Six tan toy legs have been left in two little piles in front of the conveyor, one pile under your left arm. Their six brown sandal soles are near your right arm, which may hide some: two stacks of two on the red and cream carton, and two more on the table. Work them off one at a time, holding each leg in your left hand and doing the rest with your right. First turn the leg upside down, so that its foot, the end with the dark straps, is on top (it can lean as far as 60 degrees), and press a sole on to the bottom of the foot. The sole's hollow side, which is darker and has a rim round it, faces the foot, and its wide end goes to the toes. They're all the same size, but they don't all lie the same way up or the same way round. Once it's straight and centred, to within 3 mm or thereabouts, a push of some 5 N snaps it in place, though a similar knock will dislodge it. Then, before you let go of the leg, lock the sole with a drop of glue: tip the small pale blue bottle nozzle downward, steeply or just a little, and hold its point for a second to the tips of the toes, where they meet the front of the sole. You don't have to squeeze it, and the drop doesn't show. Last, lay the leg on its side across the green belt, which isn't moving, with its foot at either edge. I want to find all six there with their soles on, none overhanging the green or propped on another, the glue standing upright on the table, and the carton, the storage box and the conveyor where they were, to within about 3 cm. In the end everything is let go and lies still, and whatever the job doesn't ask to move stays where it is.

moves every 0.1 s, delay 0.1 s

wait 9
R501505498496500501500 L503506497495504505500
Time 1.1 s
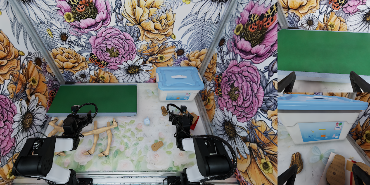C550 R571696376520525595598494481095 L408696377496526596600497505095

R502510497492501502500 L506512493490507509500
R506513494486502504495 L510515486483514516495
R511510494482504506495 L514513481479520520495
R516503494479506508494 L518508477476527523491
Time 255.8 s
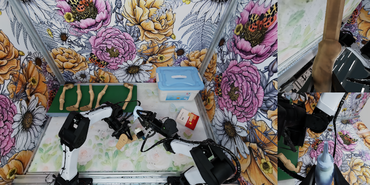C550 R495659349413481546515402488029 L489698326568542440566430527028

R478469471536495493500
R483489479523497496500
R486502484514498498500
R491510491506500498500
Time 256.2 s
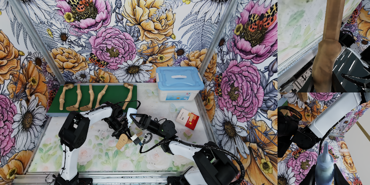C550 R489653341410475535511408463029 L489698326568542440566430527028

R493518495501500497500
R497516499
R499511502
R500508502
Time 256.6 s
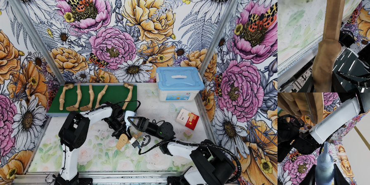C550 R487655339408475532510409459029 L489698326568542440566430527028

R500507502
R500507502
R500507502
R500507502
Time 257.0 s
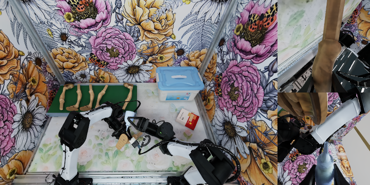C550 R487656339408476532510409459029 L489698326568542440566430527028

R501505502
R501502502
hold
hold
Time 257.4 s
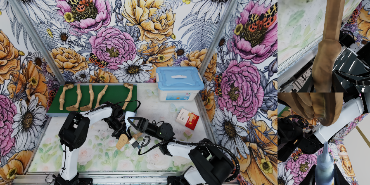C550 R487657339409477533509409460029 L489698326568542440566430527028

hold
R500499499
R501498498501501501500
R501501496
R500504493
R499507491
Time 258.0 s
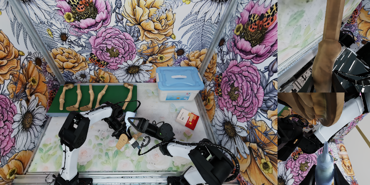C550 R487658339409476534509409460029 L489698326568542440566430527028

R497508491
R496507492500500500500
R496505493
R497501495
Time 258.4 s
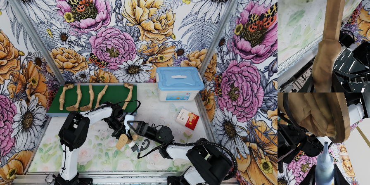C550 R486661336409477534509409460029 L489698326568542440566430527028

R498501496
R499501498
hold
hold
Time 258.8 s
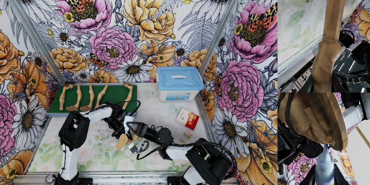C550 R485661335409476534509409460029 L489698326568542440566430527028

hold
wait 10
R501500501499498499500
R502500501498497499500
R505497506497497498500
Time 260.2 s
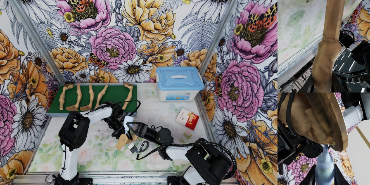C550 R485661335409476534509409460029 L489698326568542440566430527028

R508495511497497498500
R514485518493499500500
R516474523490500503500
R519472526481502510500 L494501505504502502490
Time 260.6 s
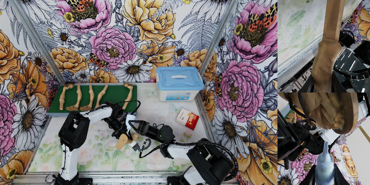C550 R489661339409479535507407464029 L489698326568542440566430527028

R521479529473503514500 L489502511509504505490
R524506536461505517500 L480500529517506510490
R526523542454508519500 L472499544523507514490
R529535547450512523500 L464498562528505517490
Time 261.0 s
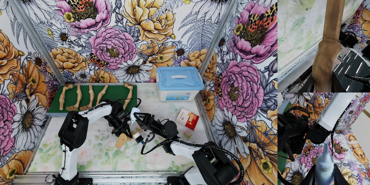C550 R495658347413479545517402487029 L488695331565551443569429515028

R530542548448514525500 L458502569530504520490
R533544548450517528500 L456510574530502524490
R534542548452519531500 L456516577530501526490
R535542547454521533500 L457520582532498527490
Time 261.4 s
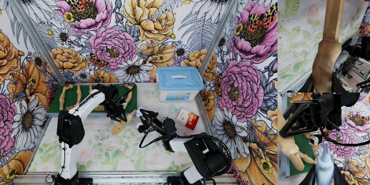C550 R503674362424492565537413532029 L479688355556576468577438488028

R535540547457522535500 L457521587534496526490
R535536549461525538500 L457522592535493526490
R535534551464527539500 L458522600538491526490
R533533550468528539500 L458524603538488526490
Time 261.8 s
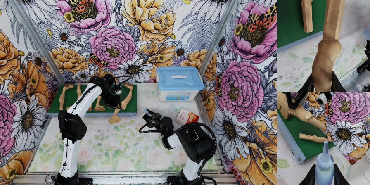C550 R512692375442508581567448553029 L468687378539592499589462473028

R533533549471528537500 L458523604538485527490
R527530542478524531500 L460525596534484525490
R522526536485520524500 L461526589531484523490
R515520525492513516500 L467529570523486519490
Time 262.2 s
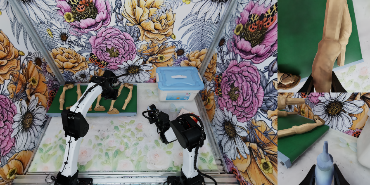C550 R521705389462519590591489540029 L457693403514593534597494476028

R509515518496508510500 L473531557517488515490
R507510513499504507500 L480531542511492510490
R504506512502503505500 L486530534507494507490
R503501511503502504500 L489528528505495505490
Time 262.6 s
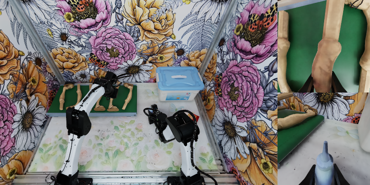C550 R522713391466524591593497536029 L453699412503591541598505481028

R503499509502502503500 L490528526505496504490
R503499507 L490528524504496504490
R504499507 L490528523504496504490
R503499507 L490526522503496504490
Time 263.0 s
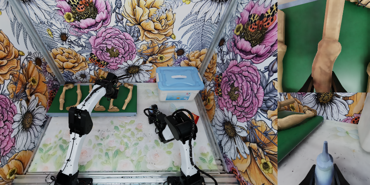C550 R522714392466522591594498535029 L453704414502591540598506482028

R503499507 L490523520504496503490
R503499507 L490517519504496503490
R503499506 L490513517504496503490
R503499505 L490513517504496503490
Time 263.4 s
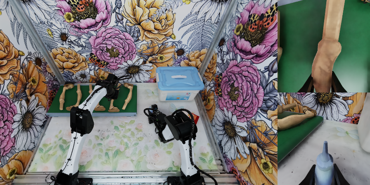C550 R522714392466521592594498535029 L453707415502592540598506482028

R503500503 L491514516504496503490
R502500502 L490516514503496504490
L491515513503497503490
L491512512503497503490
